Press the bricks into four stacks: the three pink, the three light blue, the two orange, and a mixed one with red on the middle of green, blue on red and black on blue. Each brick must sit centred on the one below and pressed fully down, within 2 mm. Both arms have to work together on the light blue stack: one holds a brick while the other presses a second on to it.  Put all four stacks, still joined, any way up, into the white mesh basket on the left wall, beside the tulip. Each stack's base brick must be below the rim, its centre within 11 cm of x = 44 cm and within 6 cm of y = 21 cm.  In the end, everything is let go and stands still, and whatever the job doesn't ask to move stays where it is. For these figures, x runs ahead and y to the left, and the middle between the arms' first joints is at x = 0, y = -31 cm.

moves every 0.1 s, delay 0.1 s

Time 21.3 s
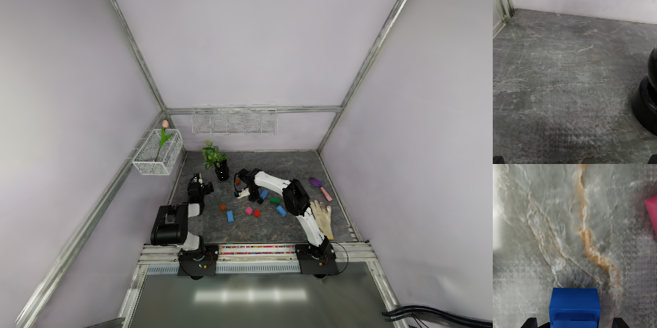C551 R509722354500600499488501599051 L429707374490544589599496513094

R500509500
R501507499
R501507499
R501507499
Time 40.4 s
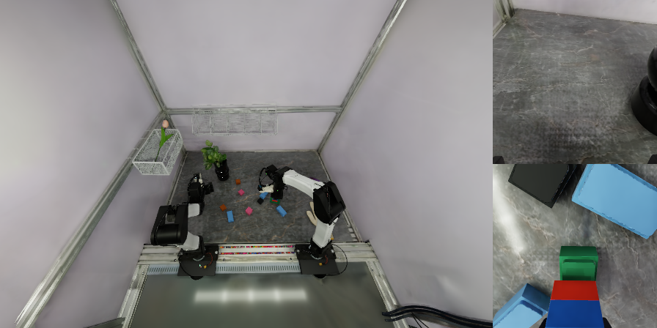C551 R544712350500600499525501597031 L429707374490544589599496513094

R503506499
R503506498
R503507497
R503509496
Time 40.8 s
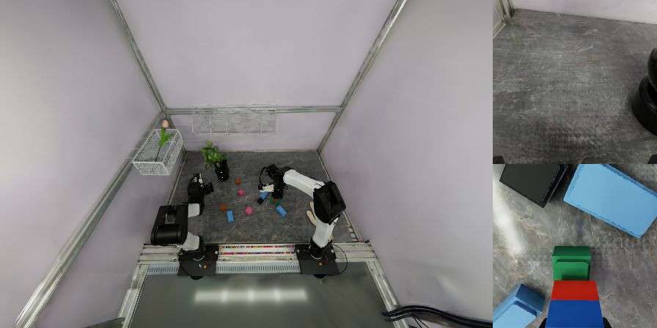C551 R544712352499600501525500597031 L429707374490544589599496513094

R503510496
R503510495
R503509494497500499490
R503509494497500499490
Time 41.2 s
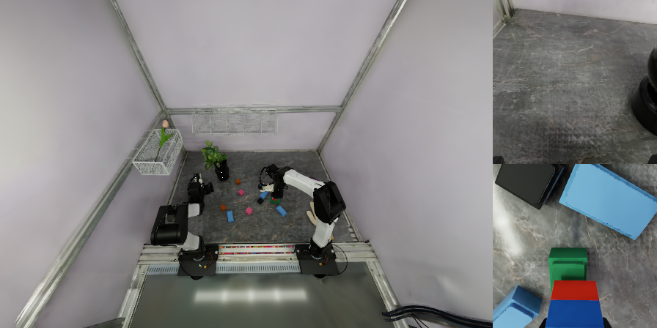C551 R544712352498600501525499597031 L429707374490544589599496513094

R503509493497499499490
R503509493497499499490
R503508494497499499490
R501505496
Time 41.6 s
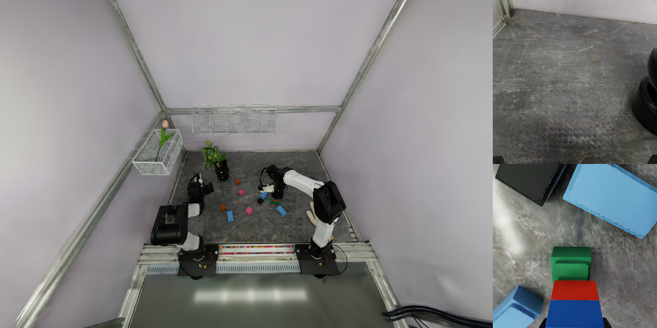C551 R545714351500600500524501597031 L429707374490544589599496513094

R500502498
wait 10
R499499498
R499497498500501500490
R496495497
R495493496
R495492496
R495492496
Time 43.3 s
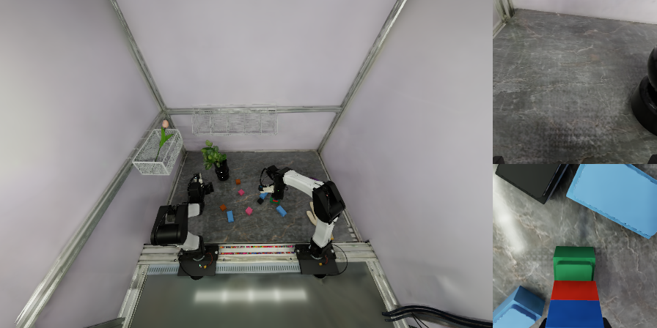C551 R545714351500600499524501597031 L429707374490544589599496513094

R497493497
R499494499
R501495500
R502496501
R502497501
R502498501
R502498501
R502499501
hold
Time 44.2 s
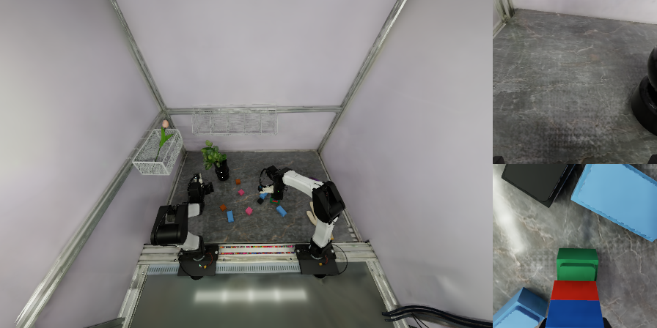C551 R544714350499600499524501597031 L429707374490544589599496513094

R502500501
R502501500
R502502500
R502502501
R502501501
R502501501
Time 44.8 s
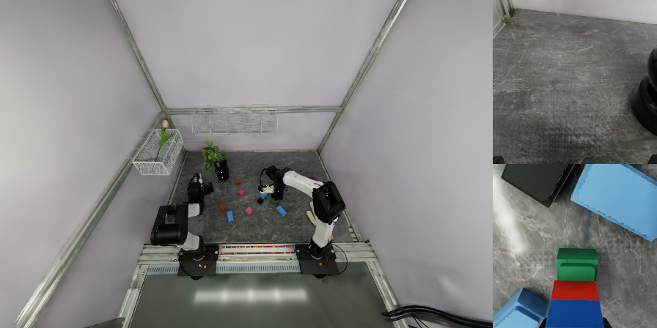C551 R544714350499600499524501597031 L429707374490544589599496513094

R502501501
R502501501
R502502501
R502501501
R502501501
R502501501
R502501501
R502501501
R502501501
R502501501
R502499501
R502497501
R500495499
R498493498
R497492498
R498492498
R500493499
R501494500
R502495501
R503496501
R503497502
R503498501
R503498501
R503499501
R503500501
R503500501
R503501501
R503502501
R503502501
R503502501
R503502501
R503502501
R503502501
R503502501
R503502501
R503502501
R503502501
R503502501
R503502501
R503502501
R503502501
R503499501
R503496501
R502492501
R500487500
R494482496
R489477494
R490479498
R494482503
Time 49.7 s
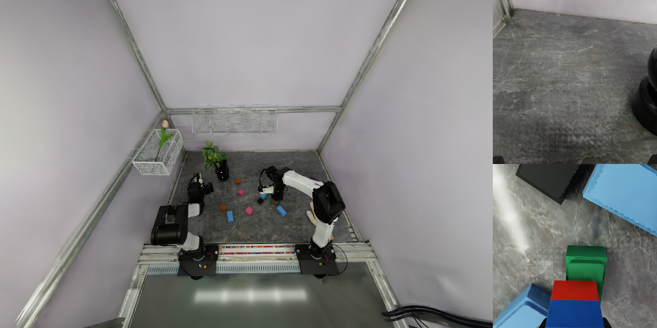C551 R543713348500600497524503597031 L429707374490544589599496513094

R500489506
R502492507
R502492507
R502494508
R503496508
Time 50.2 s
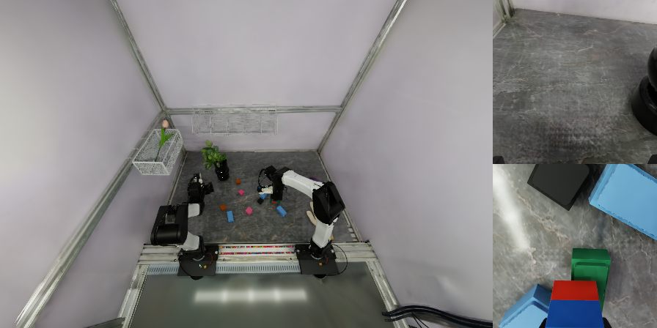C551 R543712348500600496523504597031 L429707374490544589599496513094

R503497508
R503497507
R501496507
R500495507
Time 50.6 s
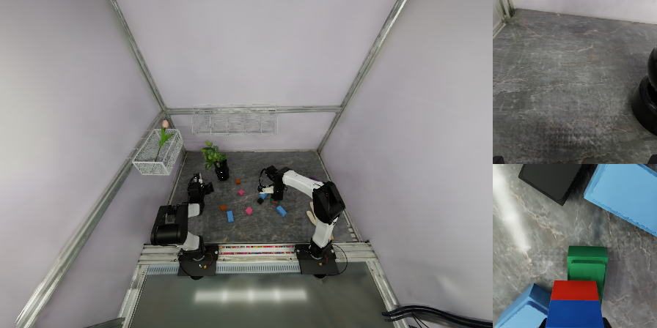C551 R544713348500600496525504597031 L429707374490544589599496513094

R500495507
R500495506
R500495506
R500495505
R500495505
R500495505
R500495505
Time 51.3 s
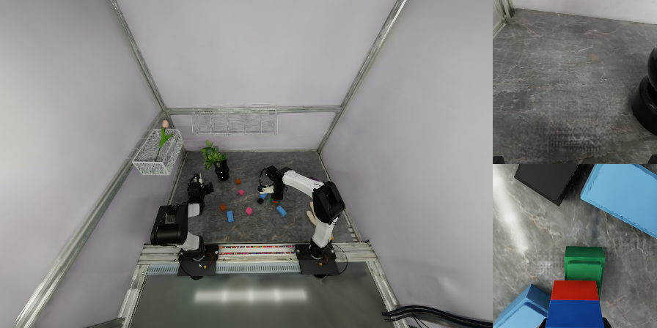C551 R544713349500600497525503597031 L429707374490544589599496513094

R499495504
R499495504
R499496503
R499497501
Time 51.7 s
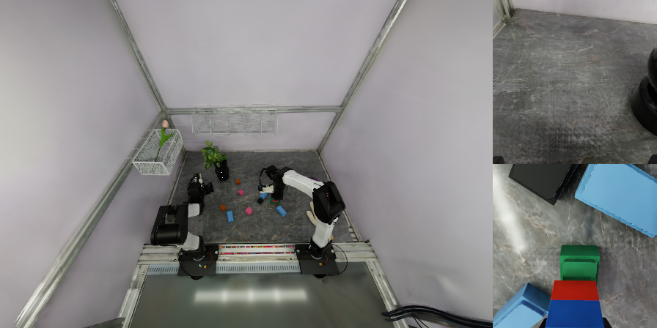C551 R544712350500600498525501597031 L429707374490544589599496513094

R500498500
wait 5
R501500500
R502503500
R502505500499499500490
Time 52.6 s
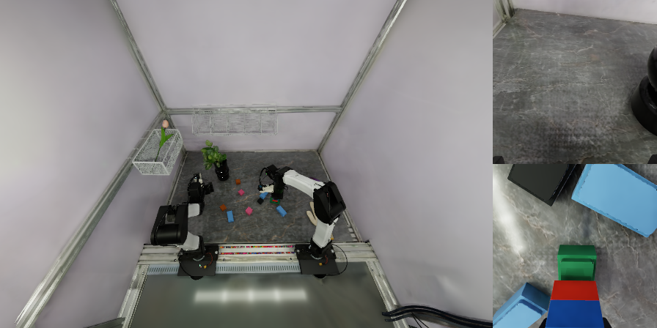C551 R544712350500600499525501597031 L429707374490544589599496513094

R502507500
R502508498
R501509497
R501509496
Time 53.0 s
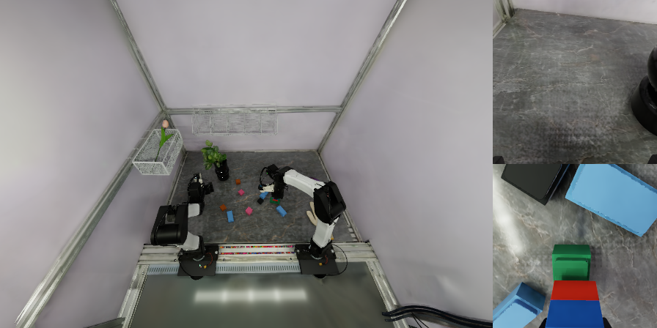C551 R544712351499600500524500597031 L429707374490544589599496513094

R502510495
R502509495
R502509494
R502509494
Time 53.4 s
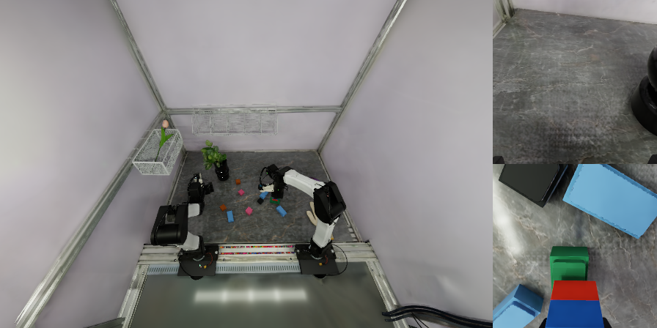C551 R544712352499600501524500597031 L429707374490544589599496513094

R502509494
R502508495
R501506497
R500504498
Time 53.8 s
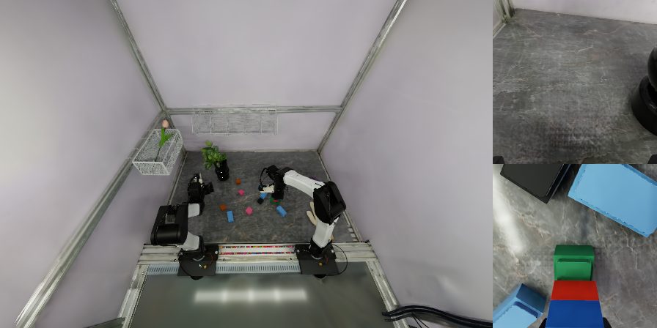C551 R545713351499600500524501597031 L429707374490544589599496513094

R500504499
R500504499
R500503499
R500503499
R500502499
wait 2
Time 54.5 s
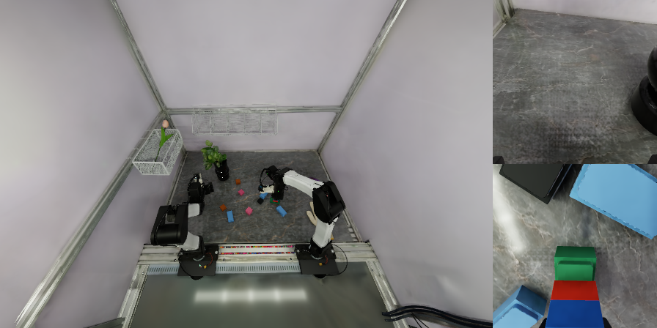C551 R545714350500600499524501597031 L429707374490544589599496513094

hold
R500501499
R501503498
R501506497498500499490
R502508496
R502508496
R503511495497500498490
R503514494496500498490
R504514494496500498490
R505515493496500497490
R505517492496500497490
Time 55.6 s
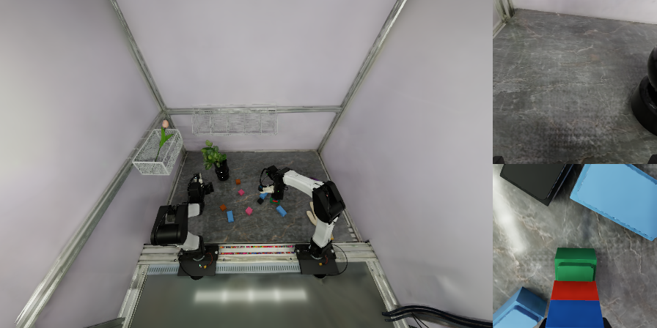C551 R544714351499600499524502597031 L429707374490544589599496513094

R505517492496500496490
R505517492496500496490
R505514492496500496490
R506513493496500496490
R506513493496500496490
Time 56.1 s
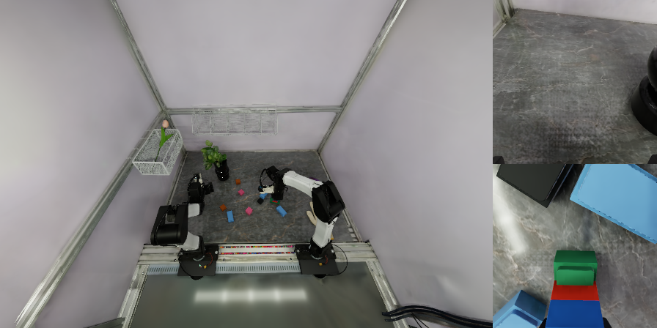C551 R544715350499600498524502597030 L429707374490544589599496513094

R506513493496500496490
R505513492496500496490
R505513493496500496490
R505513493496500496490
R506513493496500496490
R506513493496500496490
R506513493496500496490
R505513493496500496490
R503504496498500498490
R501496500500500499490
R500486499
R499476497
R491469487501496499490
R484466478502492500490
R482468475502491500490
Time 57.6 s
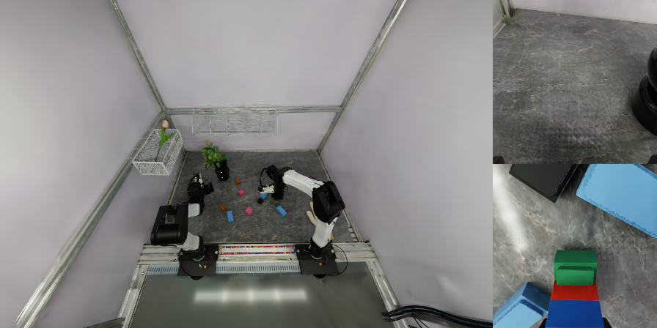C551 R544712349500600496522504597031 L429707374490544589599496513094

R480472471503491501490
R480478469503492501490
R478482467503492501490
R478486462502492500490
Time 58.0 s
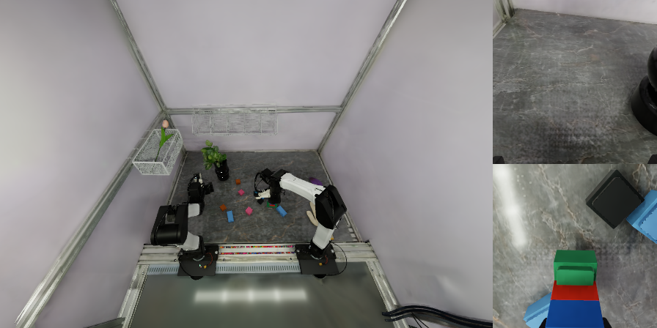C551 R536708339500600497510503599031 L429707374490544589599496513094

R478489462502492500490
R479490463502493501490
R479489464502493501490
R478488464503493502490
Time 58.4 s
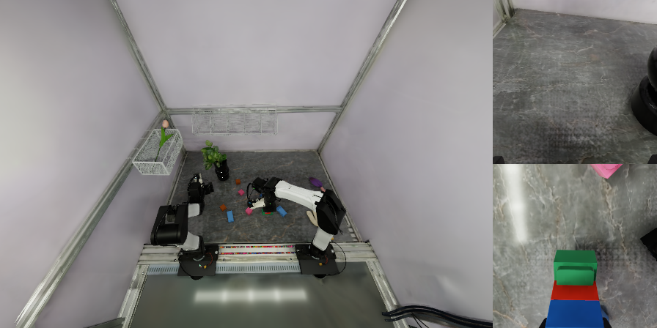C551 R527707326502600496496504600031 L429707374490544589599496513094

R478488465503493502490
R478492465503493502490
R480495469503494502490
R482496474502496502490
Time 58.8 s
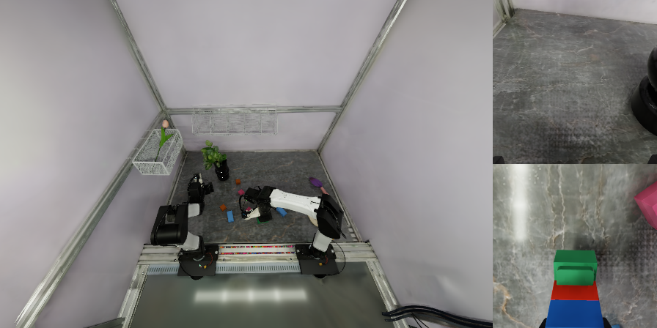C551 R519707314502600497484504599031 L429707374490544589599496513094

R488497483502498502490
R491503491502500502490
R493508495
R494512496502500502490
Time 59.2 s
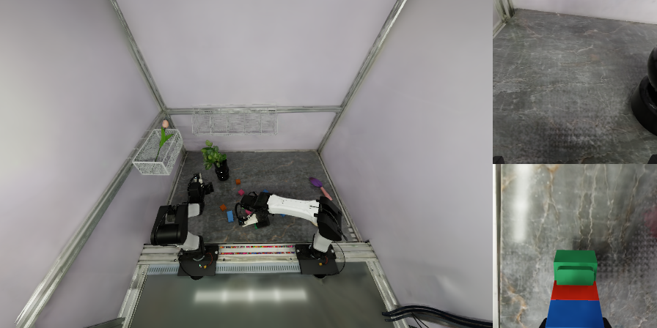C551 R517708309501600497481503598031 L429707374490544589599496513094

R495511496
R494509498
R494508500
R495508500
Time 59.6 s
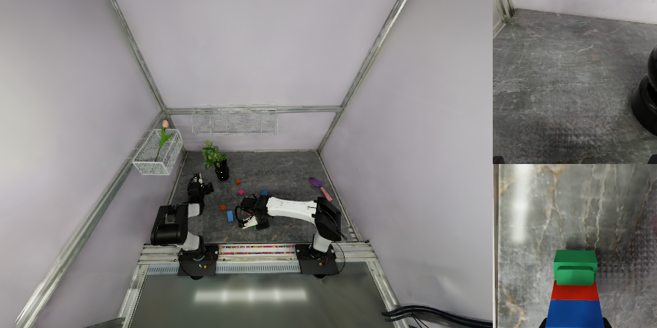C551 R516711308501600497480503598031 L429707374490544589599496513094

R496508500
R497507500
R496505500
R496503499
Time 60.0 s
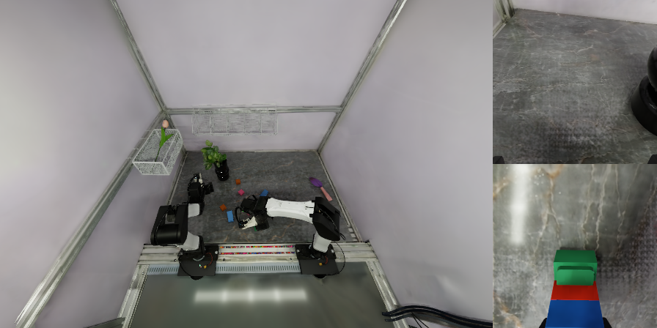C551 R516714308501600498480503598031 L429707374490544589599496513094

R496501499
R497500499
R498500499
R498500499
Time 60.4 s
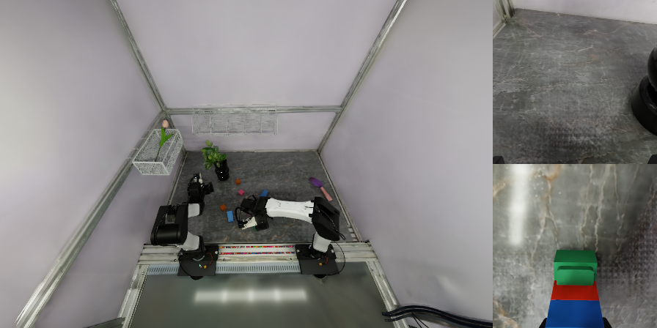C551 R516715308500600498480502598031 L429707374490544589599496513094

R498500499
R498500499
hold
hold
hold
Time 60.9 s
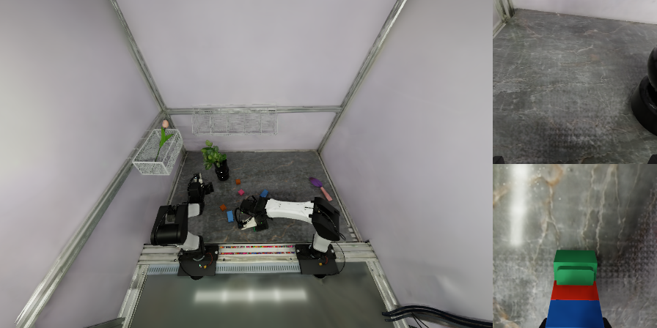C551 R515715308500600498480502598031 L429707374490544589599496513094

hold
R501499501501500499518 L506500490
R501499501501500499518 L513500481
R509497503500501500514 L524501472500500500461
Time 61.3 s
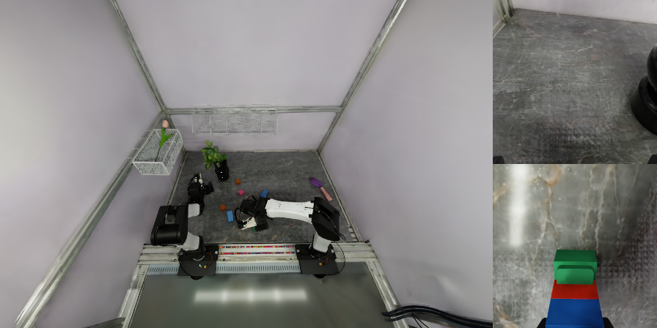C551 R515715308500600499481501598040 L430707373490544589599496513094

R517495505500503501500 L530501470500499500461
R522493506500504501500 L528504473499497500479
R522487509500508505500 L528507479498495500500
R520484510501511509500 L528509484498494500500
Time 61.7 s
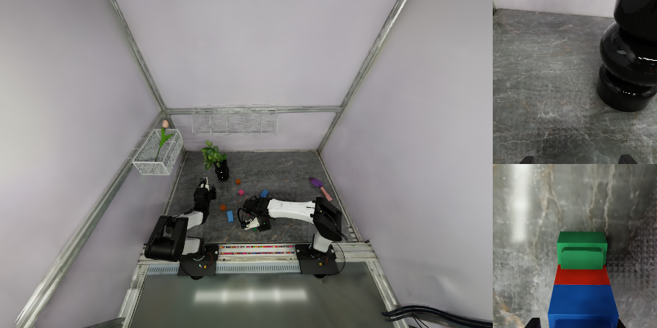C551 R521716308502600498484503599047 L442706366494542591600497508055

R522485510500514510500 L531510486498494500500
R513488506500511508500 L516509489498493500500
R514488507500514510500 L512510493493497500500
R519488508500518511500 L513508497489501500500
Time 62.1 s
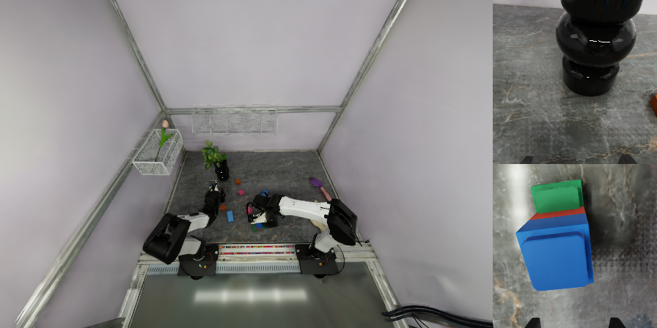C551 R528713312497600499496501600047 L454708362496543590600496506055

R529486509500522513500 L519507499484507500500
R531483512501524514500 L522504500482512500500
R528483513502524515500 L520507498479515500500
R528485512502524514500 L520511495477518501500
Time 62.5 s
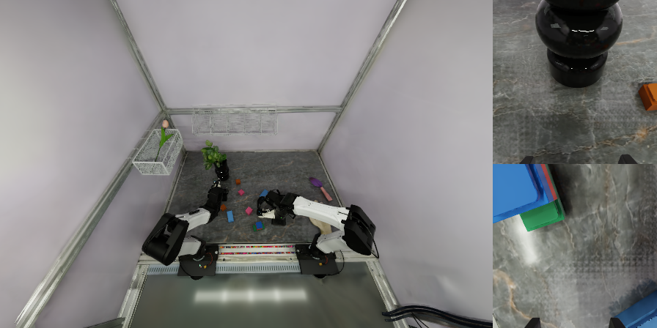C551 R541710315487599503522500598047 L460707363503555584600496499055

R528486514503524514500 L519513493476519503500
R527486515504524513500 L519514492476520504500
R527486518505523513500 L520516492475521506500
R526486519505523513500 L519517491475521507500
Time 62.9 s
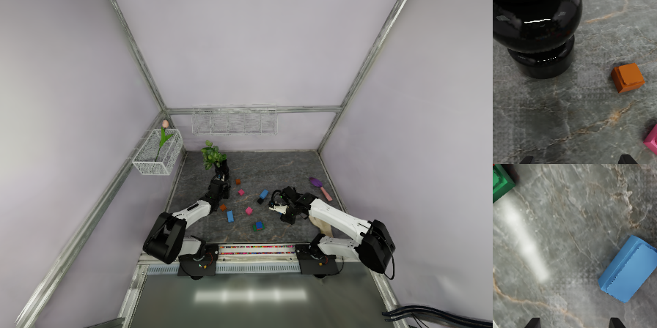C551 R553707320479597511548500588047 L466708364515569571598496483055

R526486521506523513500 L518515491476521508500
R525485522507522512500 L517514490476521508500
R524485523509522512500 L516513490477521509500
R524485525510521511500 L516513489477521509500
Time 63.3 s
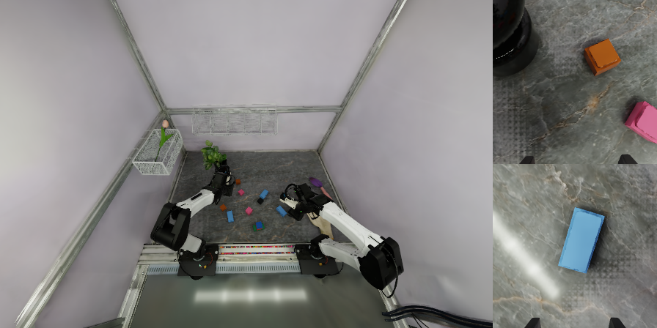C551 R563704325475595521567501574047 L472709365521581555595497468055

R524485526511522510500 L516512488477521510500
R524484528511522510500 L516511487477521511500
R523484530512522509500 L517511486478522512500
R524483532513522509500 L516510485478522513500
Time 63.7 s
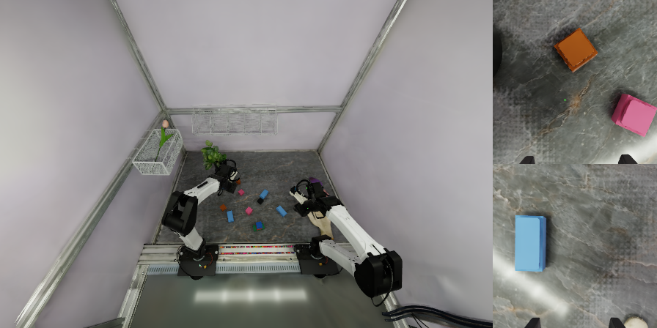C551 R574701333477591536586501552047 L478711367522592534586498450055

R524483533515522508500 L514511484478521514500
R525482535515523507500 L513510484479521515500
R516483527513516505500 L506509482483515511500
R515483527513515504500 L503508481484514512500
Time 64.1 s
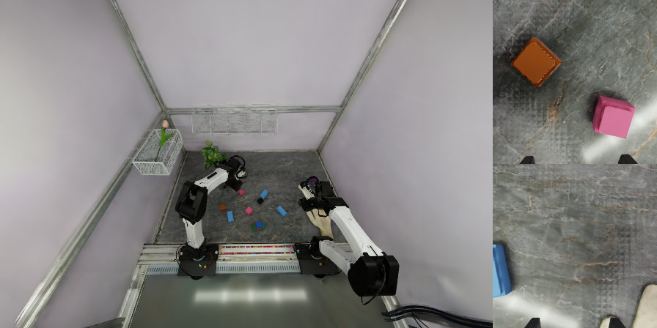C551 R581699339481587546594502533047 L484712368517597518577499436055

R517484526512515503500 L500507482485513512500
R519485526512516502500 L503505488486513512500
R516487521510512501500 L501505487488510510500
R513488519509509500500 L498505486490508509500
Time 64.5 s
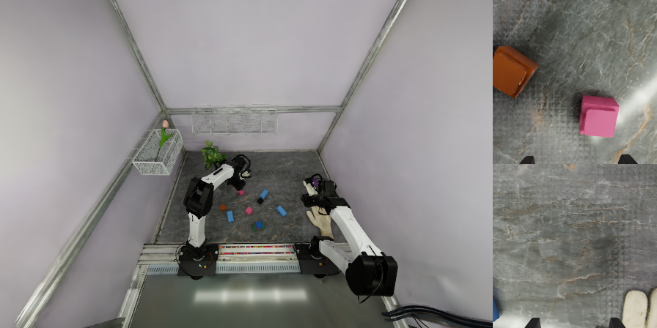C551 R585697344486583555598503520047 L487712367511599508569498428055

R513489518508507500500 L498505486491506508500
R513489517507506500500 L500505489492505507500
R512489517507505500500 L501505491493504506500
R511487517508504500500 L501505491493504506500
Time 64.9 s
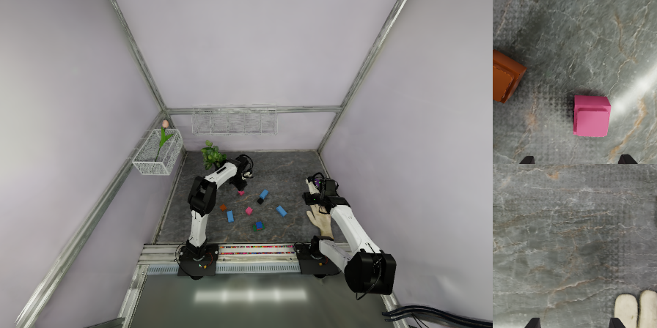C551 R588697346490582557599503514047 L489713367508600503566497425055

R510485518508504500500 L500505491493504506500
R510483518509504500500 L501505492493504506500
R508483517508503500500 L499505491494503506500
R506482516509502499500 L497504490494503505500
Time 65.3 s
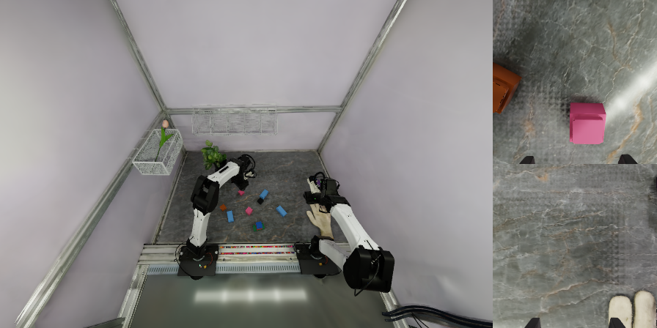C551 R591698348491582557599503510047 L491713367506600502564497423055

R505482515508502499500 L495504490495502505500
R504482514508501499500 L495503491495502504500
R504482513508501499500 L495503492495502504500
R504482513508501499500 L496503492495502504500
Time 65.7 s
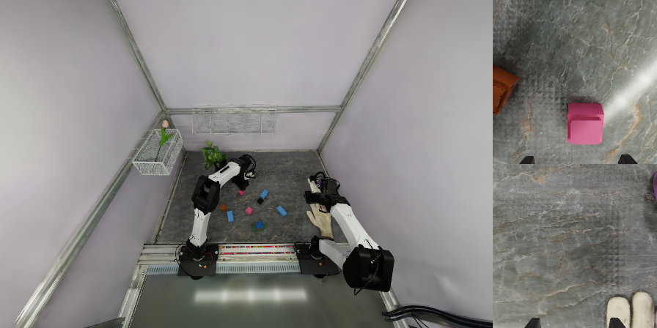C551 R591698348492581558600503509047 L491713367505600501563497423055

R504484512507501499500 L496503493496501503500
R503488509506501500500 L497503494497501502500
R502493504503501500500 L498501496
R501497501 L499501498
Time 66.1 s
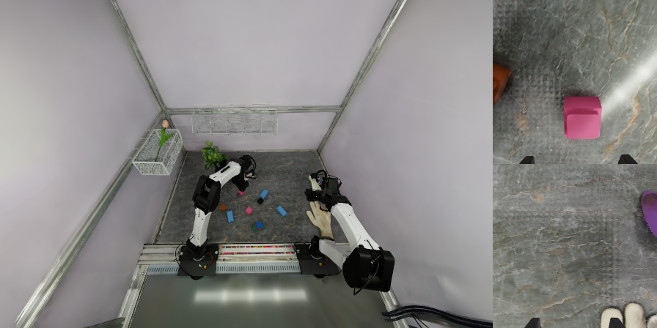C551 R592694351493578563600502509047 L490714365502600497562496422055

hold
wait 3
L502511499
L503519499
L503520499
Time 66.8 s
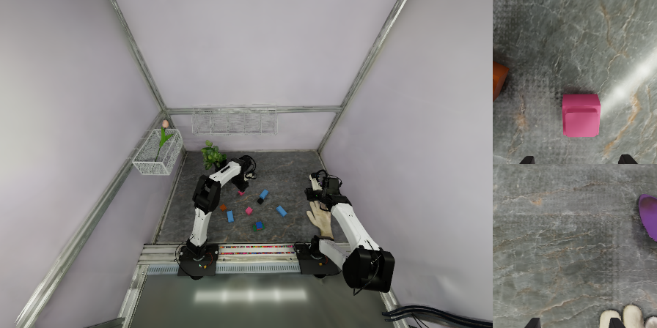C551 R592693352493577563600502508047 L490715365502600497562496422055

L503521500
L502518502
L502516502
L501515501501498500500
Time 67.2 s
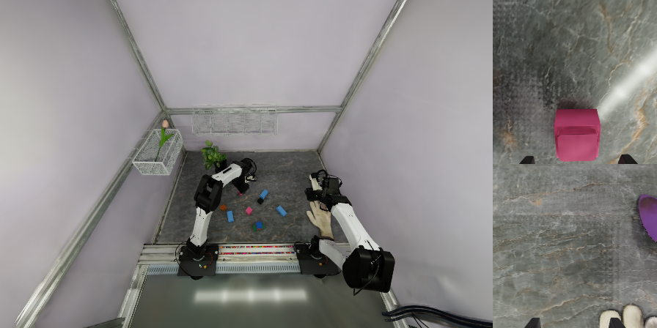C551 R592693352493577563600502508047 L490720364501600496562496421055

L501512501
L501511501
L501511501
L500513500
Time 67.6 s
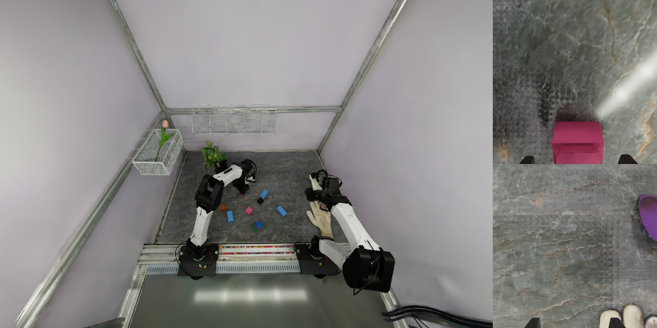C551 R592693352493577563600502508047 L491723364501600496561496421055

L499513499
L499510499
L500507500
L500505500
